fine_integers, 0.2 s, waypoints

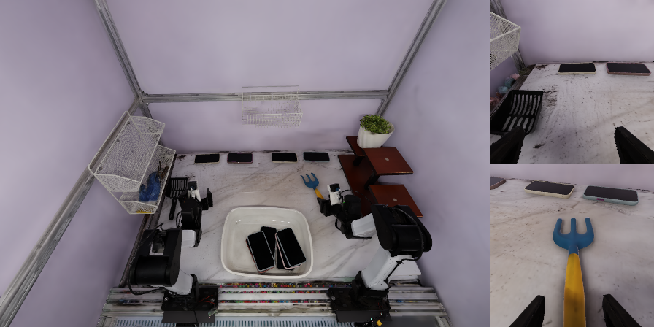R 401 -277 47, 87 22 -45, 24 -97 0, 53. L 392 315 133, 96 11 -24, 9 -99 -6, 89. Camera -130 83 911, 66 2 -75, 0 -100 -2
40115,-27668,4657,-25502,-3093,-15723,5285,39243,31516,13276,-23969,-576,-18653,8900

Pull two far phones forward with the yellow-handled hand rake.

40250,-27670,3171,-25500,-3086,-15759,5180,39244,31516,13278,-23969,-576,-18654,8900
